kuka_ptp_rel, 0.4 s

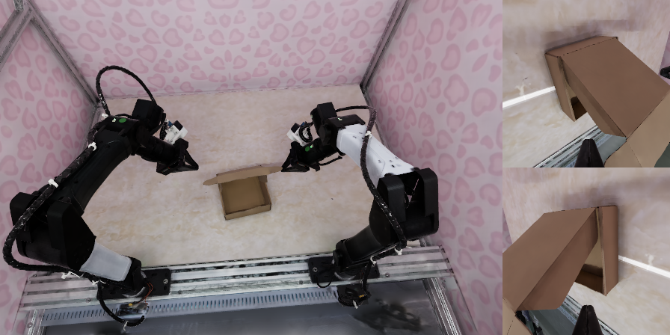R joints 8 88 66 -58 -40 11, 274 -153 149, 2 66 -75, 2 -75 -66, 0. L joints -17 89 75 -61 38 -22, 278 111 186, 1 -64 -77, 0 -77 64, 0. Camera -128 -24 857, 50 -3 -86, -7 -100 0

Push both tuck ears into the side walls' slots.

R: PTP_REL {A1 7.11, A2 -0.23, A3 8.01, A4 -5.97, A5 9.25, A6 6.82}
L: PTP_REL {A1 -3.78, A2 -3.40, A3 1.56, A4 -6.38, A5 -7.45, A6 -2.45}
